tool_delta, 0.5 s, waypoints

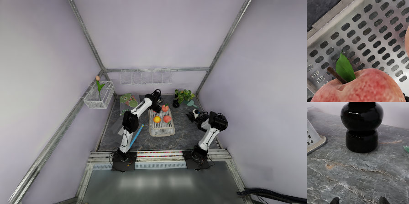R 406 840 522, -60 18 78, 79 2 61, 44. L 27 746 512, 19 96 19, 82 -5 -56, 86. Camera 884, 0 77 64, 100 0 0

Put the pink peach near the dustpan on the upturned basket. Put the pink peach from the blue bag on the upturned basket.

R501500500500501499456 L504499496500502500501
